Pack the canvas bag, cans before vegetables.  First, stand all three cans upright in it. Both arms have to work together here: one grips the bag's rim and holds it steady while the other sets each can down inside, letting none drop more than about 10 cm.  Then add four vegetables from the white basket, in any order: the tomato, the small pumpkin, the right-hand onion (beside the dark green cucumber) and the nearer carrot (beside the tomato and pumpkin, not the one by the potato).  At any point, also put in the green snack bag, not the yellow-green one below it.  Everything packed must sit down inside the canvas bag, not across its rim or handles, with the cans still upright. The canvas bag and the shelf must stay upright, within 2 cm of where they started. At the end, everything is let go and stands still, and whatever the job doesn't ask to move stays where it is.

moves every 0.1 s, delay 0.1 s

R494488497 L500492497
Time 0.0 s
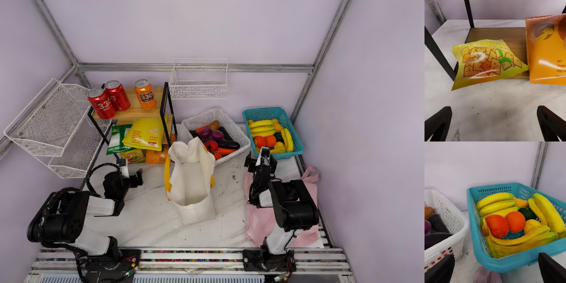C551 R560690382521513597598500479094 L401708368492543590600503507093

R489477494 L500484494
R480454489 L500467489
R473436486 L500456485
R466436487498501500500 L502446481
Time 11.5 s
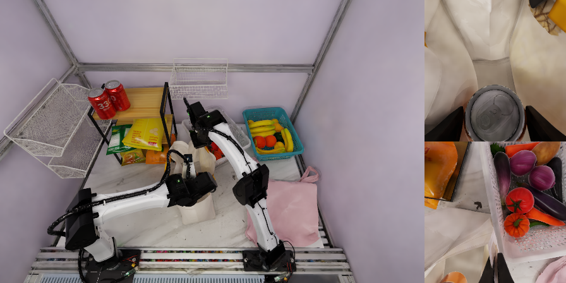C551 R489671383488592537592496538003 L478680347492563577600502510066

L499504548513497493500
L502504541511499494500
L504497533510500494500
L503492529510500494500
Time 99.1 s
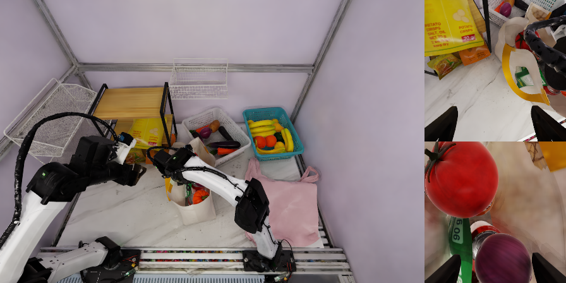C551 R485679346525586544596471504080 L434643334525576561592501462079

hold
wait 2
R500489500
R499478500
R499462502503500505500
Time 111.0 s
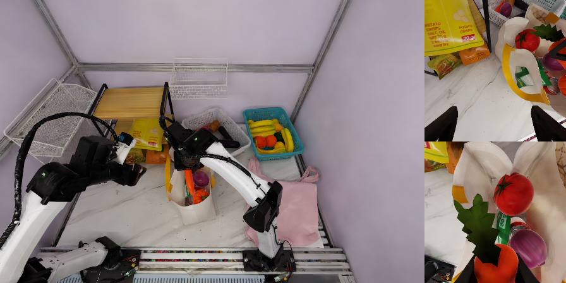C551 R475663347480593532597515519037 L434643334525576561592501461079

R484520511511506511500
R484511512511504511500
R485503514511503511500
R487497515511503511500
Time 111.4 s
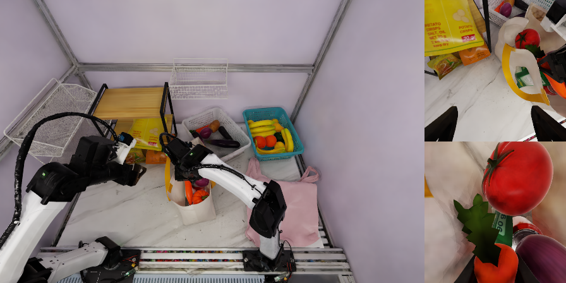C551 R474678345482593533598514514037 L434643334525576561592501461079

R491497513510502510500
R493491511509502509500
R494487511509501507500
R495482511508501506514
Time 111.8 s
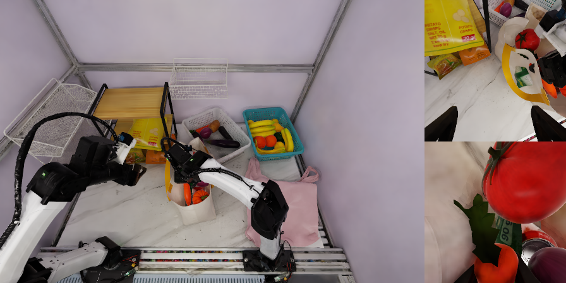C551 R472683346479591535598518513037 L434643334525576561592501461079

R497481510508501506508
R498481509507501505500
R498482508507501505500
R498482507506501505500
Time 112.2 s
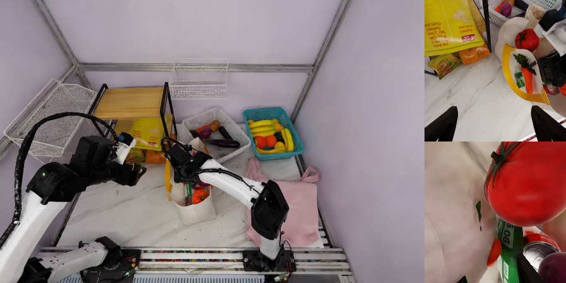C551 R472683347477590537597519513045 L434643334525576561592501461079

R499487506504500503500
R500494504
R500500502
hold
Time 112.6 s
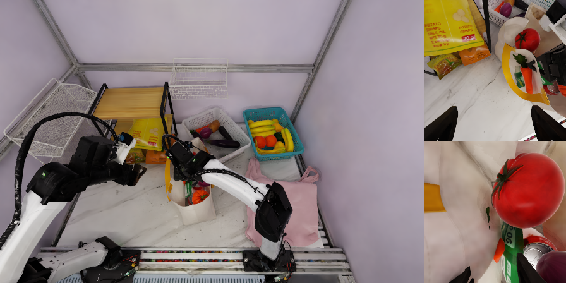C551 R471678348474587541597522513045 L434643334525576561592501461079

hold
hold
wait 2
R504486501
R508472501
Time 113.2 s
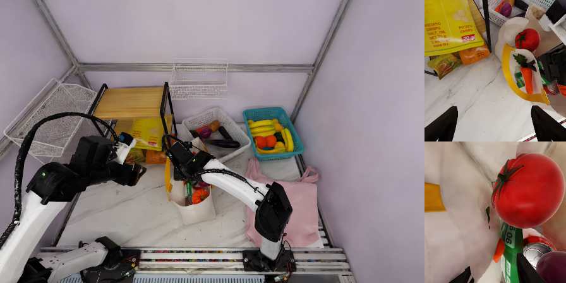C551 R471678348474587542597522514045 L434643334525576561592501461079

R515455503
R522448504
R534456500498498496500
R541469496497495493500
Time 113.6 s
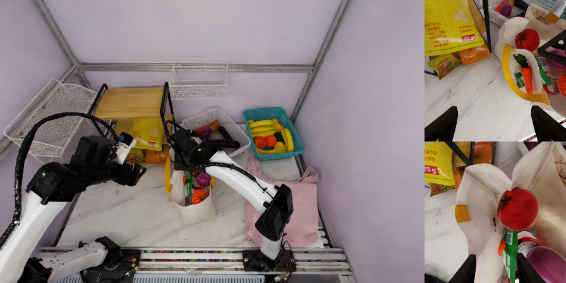C551 R474661352471584546596525514045 L434643334525576561592501461079

R558487489497490489513
R569488486500486488513
R580485484503483489517
R582485483504480488510
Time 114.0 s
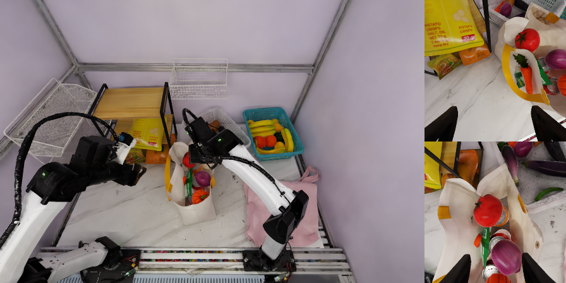C551 R492654353476586546597516519059 L434643334525576561592501461079

R576490485504479488514
R569495486503478487510
R551501487500479489509
R536503487499481492505
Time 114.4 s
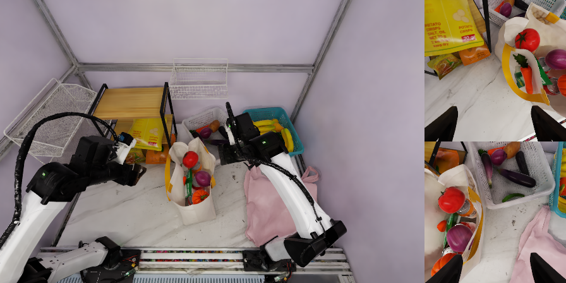C551 R520646351480584551595504531076 L434643334525576561592501461079

R515507488497485495500
R502509489496488498500
R495509491496492500500
R495509492496495501500
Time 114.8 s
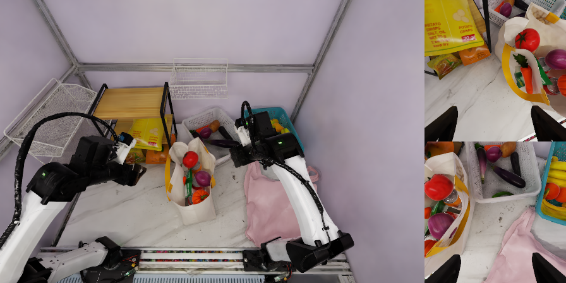C551 R528645350480584550591497541080 L434643334525576561592501461079

R496509493496496501500
R496508493496497501500
R497505494497498501500
R498503496
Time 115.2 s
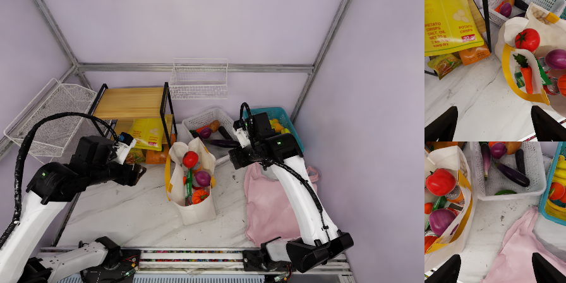C551 R527647349479585548589497545080 L434643334525576561592501461079

R500502498
R500501499
hold
hold
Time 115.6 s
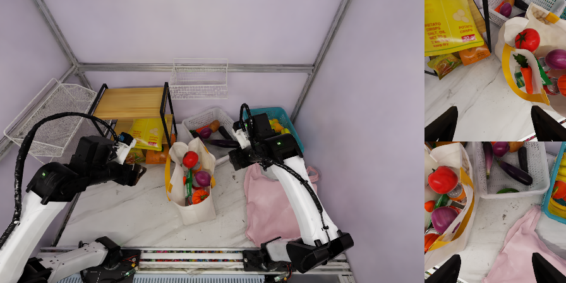C551 R527647348478586547589499545080 L434643334525576561592501461079

hold
hold
hold
hold
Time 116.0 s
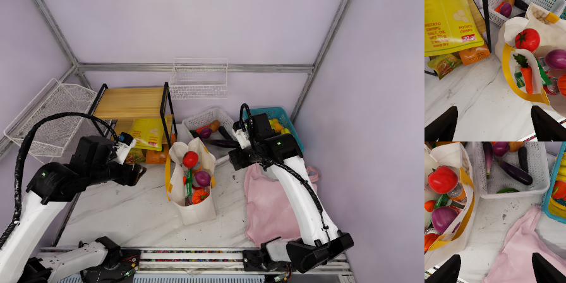C551 R527647348478586547589499545080 L434643334525576561592501461079

hold
hold
hold
hold
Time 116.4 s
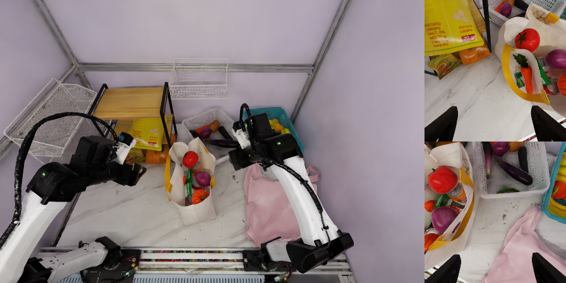C551 R527647348478586547589499545080 L434643334525576561592501461079

hold
hold
hold
hold
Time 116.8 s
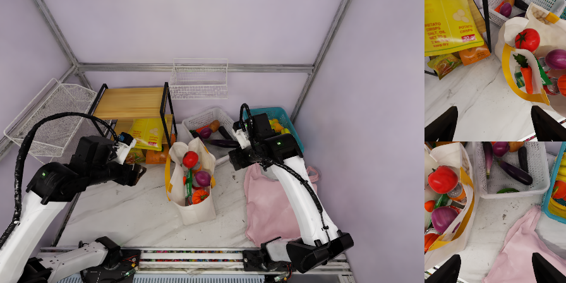C551 R527647348478586547589499545080 L434643334525576561592501461079

done
